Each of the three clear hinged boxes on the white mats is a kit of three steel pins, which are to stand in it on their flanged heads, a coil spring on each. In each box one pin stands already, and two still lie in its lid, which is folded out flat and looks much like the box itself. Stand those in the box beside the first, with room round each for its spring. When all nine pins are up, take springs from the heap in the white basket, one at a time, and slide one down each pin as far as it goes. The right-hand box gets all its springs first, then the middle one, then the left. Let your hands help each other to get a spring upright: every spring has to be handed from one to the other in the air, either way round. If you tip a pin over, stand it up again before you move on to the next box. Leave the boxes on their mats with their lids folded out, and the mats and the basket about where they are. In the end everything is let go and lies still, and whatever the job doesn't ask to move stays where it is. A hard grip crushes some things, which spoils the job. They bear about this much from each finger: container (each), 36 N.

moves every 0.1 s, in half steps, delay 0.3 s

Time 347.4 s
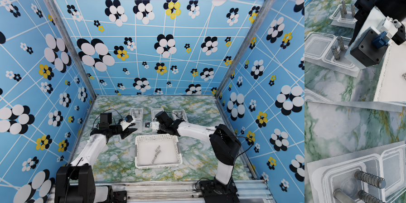C548 R514696370471576558507441581015 L478670351579545541542508410034

R503496512491528524490
R503496512489536529490
R502496510486540532490
R504496509485544535490
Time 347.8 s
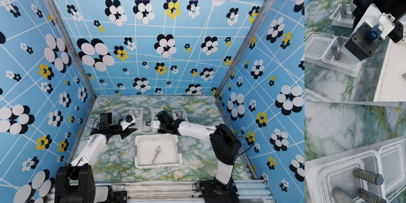C548 R514696371471576558517444581015 L478670351579545541542508410034

R505496511483546536490
R505498511481546537490
R507498510481546537490
R507502510481546537490
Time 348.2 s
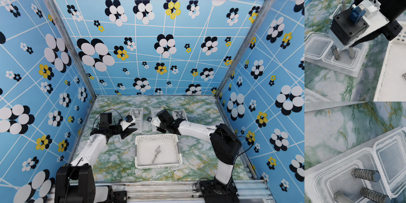C548 R515696373471576559536452580015 L478670351579545541542508410034

R506504508479546537490
R508506508478546536490
R509508507478548536490
R509508507478548536490
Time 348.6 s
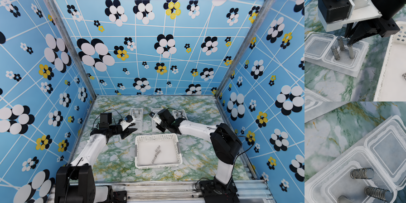C548 R516695374471575559559466573015 L478670351579545541542508410034

R509508507478548534490
R509510507480542530490
R507510506482536525490
R504512505487526516490
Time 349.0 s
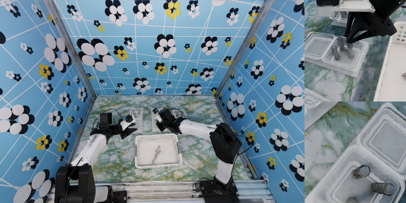C548 R517697375471576558580486558015 L478670351579545541542508410034

R502516504491516510490
R501514502495510504490
R502512504496506502490
R500512504
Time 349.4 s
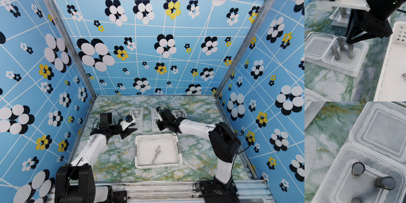C548 R518699375472578556588498548015 L478670351579545541542508410034

R500512504
R500514504
R500514504500504500490
R500516504
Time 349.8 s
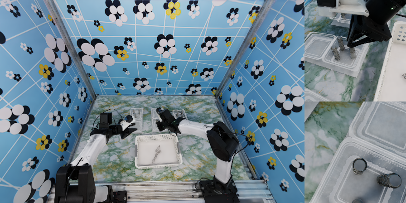C548 R518702375472579554588499547015 L478670351579545541542508410034

R501516506497504499490
R501514506
R501512506
R499504507
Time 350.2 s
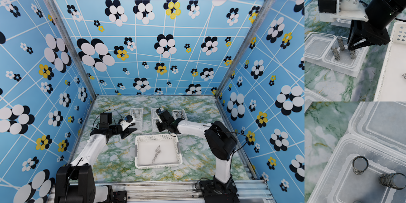C548 R518705375473580554588499547015 L478670351579545541542508410034

R499498507
R501498506
R500498504
R500498504
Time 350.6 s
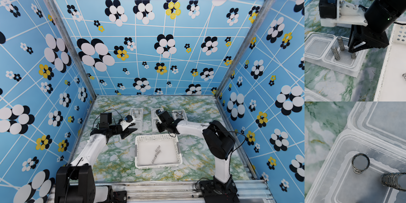C548 R518707375473581553588499547015 L478670351579545541542508410034

R502498504
R502498504
R502498504
hold
hold
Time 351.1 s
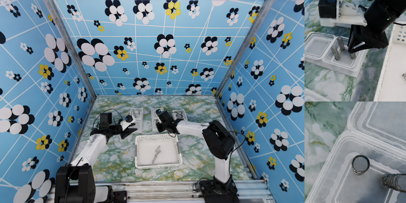C548 R518707375473580553589499546015 L478670351579545541542508410034

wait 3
R501498502500500500514
R500498500500500500505
R498496501500500500509
R497494499
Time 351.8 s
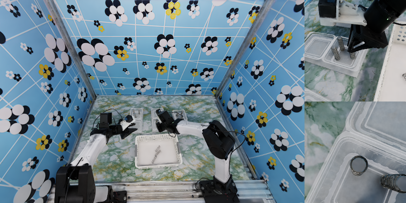C548 R518707376474580554589499545016 L478670351579545541542508410034

R496476500504500505500
R496458502508500508500
R494420502514498513500
R491382504520498520500
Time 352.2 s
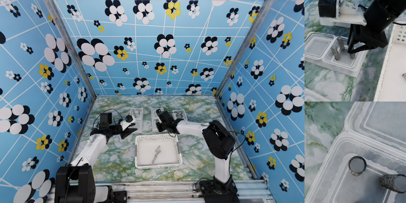C548 R518707376474580554589499545025 L478670351579545541542508410034

R490366498523492518500
R490374491522486515500
R492420477513476499500
R491460465505464487500
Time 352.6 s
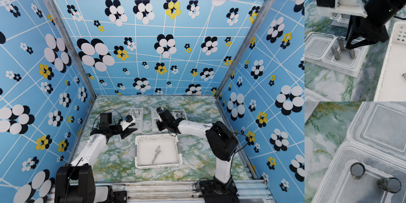C548 R518699377470576557589501545025 L478670351579545541542508410034

R493488453499456477500
R492494447497450473500
R490490446498446470500
R487484445499444472500
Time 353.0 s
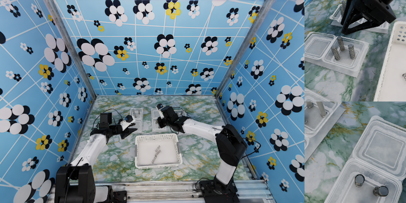C548 R517689376466572560586498552025 L478670351579545541542508410035

R484480444500442474500
R483482440498442475500
R486484436496440476500
R486484436497438477500
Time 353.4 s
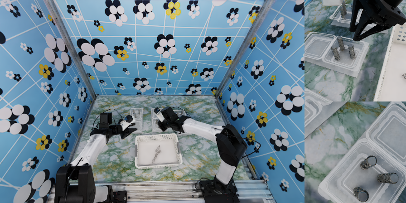C548 R517692370466580549570486571025 L478670351579545541542508410035

R487486436495438478500
R488488433493438479500
R488488433494436481500
R488492433491436480500
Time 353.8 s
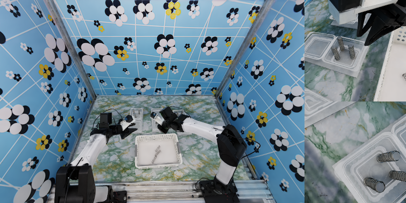C548 R516693363465585539548480586025 L478670351579545541542508410035

R491498430489436481500
R491502428489436481500
R492510425486436482500
R495512424484434483500
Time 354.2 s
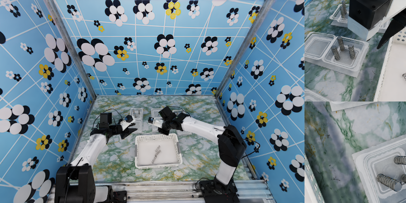C548 R515692358465589530526478594025 L478670351579545541542508410035

R496510425484434487500
R495508424484434489500
R494506422483434490500
R494506420483434490500
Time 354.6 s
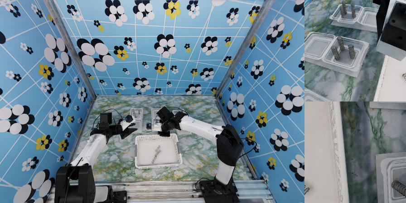C548 R514694351466593517494481598025 L478670351579545541542508410035

R494508422481434491500
R498512420482434493500
R499518418479434496500
R501524417478434499500
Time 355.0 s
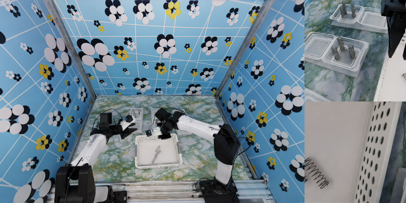C548 R513695344469595504467485593025 L478670351579545541542508410035

R499524418476436500500
R499522422477442501500
R500512430479452502500
R501506436482458503500
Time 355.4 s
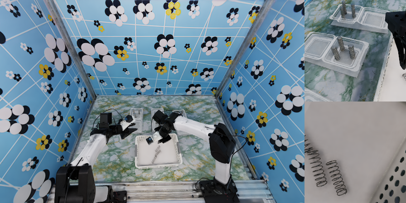C548 R512699338471595492445490583025 L478670351579545541542508410035

R501502443481464502500
R504504444480468500500
R505506446480470500500
R504502448480474500500
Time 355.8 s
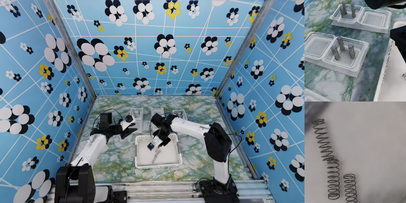C548 R511703332473595483429492570025 L478670351579545541542508410035

R505498450483474501500
R505500450482476499500
R505496452482480499500
R505494456482484499500
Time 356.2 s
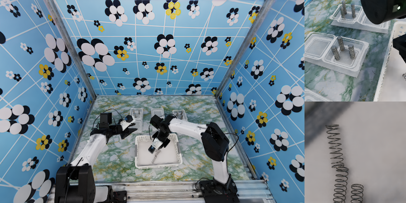C548 R511705330475594478422494562025 L478670351579545541542508410035

R507490460484488498500
R506488463484492498500
R506488465484492498500
R506488465484494498500
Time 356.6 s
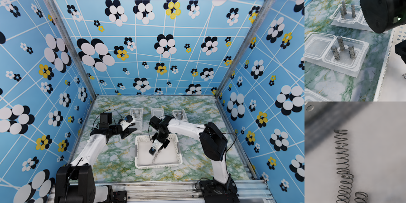C548 R511706328476594475418494557025 L478670351579545541542508410035

R506490469486494497500
R509496474490496498500
R507498486495498498500
R506500493
